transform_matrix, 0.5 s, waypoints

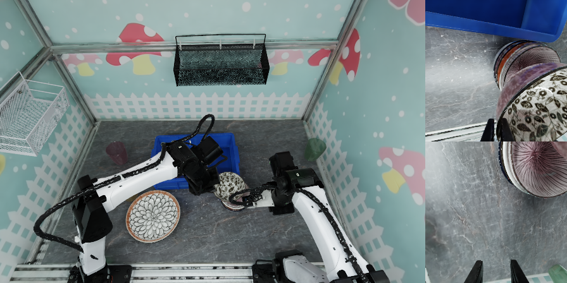R 194 -276 159, 20 2 -98, 97 11 20, 29. L 244 -70 168, 6 -35 -94, 17 -92 35, 4. Camera -127 -69 884, 64 0 -77, -1 -100 0
right matrix: -0.117 0.973 0.198 0.194 0.993 0.114 0.025 -0.276 0.001 0.200 -0.980 0.159; gripper: 0.029
left matrix: 0.983 0.174 0.058 0.244 0.184 -0.919 -0.348 -0.070 -0.007 0.353 -0.936 0.168; gripper: 0.004

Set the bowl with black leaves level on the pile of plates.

right matrix: -0.276 0.942 0.191 0.199 0.961 0.271 0.049 -0.211 -0.006 0.198 -0.980 0.167; gripper: 0.028
left matrix: 0.983 0.154 0.100 0.206 0.178 -0.933 -0.314 0.130 0.045 0.326 -0.944 0.177; gripper: 0.000
